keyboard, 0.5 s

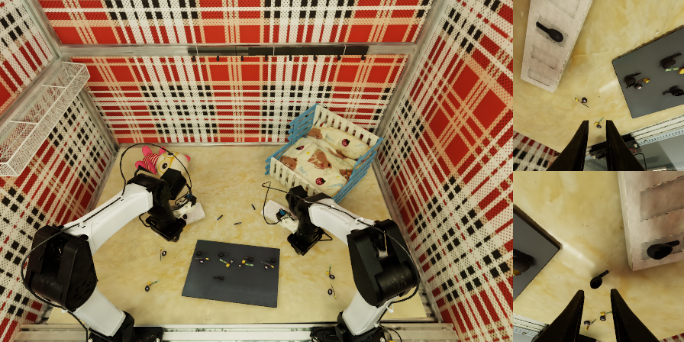R 147 845 377, 1 100 -1, 75 0 66, 34. L -264 778 384, -1 100 -3, 84 -1 -54, 22. Camera 885, 0 77 64, 100 0 0

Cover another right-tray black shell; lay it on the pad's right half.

R> a3 r2 s4 e39 x4 L> d134 f35 w70 e32 x1
